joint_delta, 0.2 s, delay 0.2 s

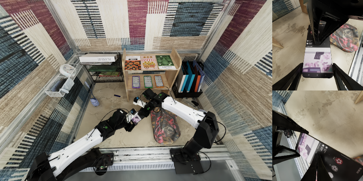R joints 39 99 84 -54 -28 -11, 260 -1 158, -7 55 -83, 79 -48 -38, 0. L joints -44 64 40 -17 8 8, 222 56 146, 41 -62 -67, -83 -56 1, 72. Camera -24 37 799, 63 -2 -78, -5 -100 -1

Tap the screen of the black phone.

R432465545388493430500 L501500498504500497485
